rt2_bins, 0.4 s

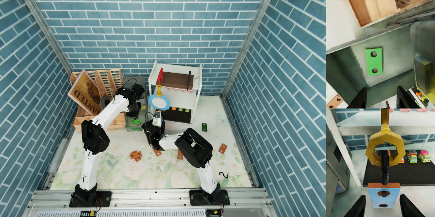R 427 -46 104, 94 -18 -29, -19 -98 0, 51. L 438 101 144, 22 1 -97, 95 -22 22, 45. Camera -128 -60 894, 64 -1 -77, -1 -100 1

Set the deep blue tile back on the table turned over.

0 72 113 119 133 186 130 113 128 128 128 128 128 128 133
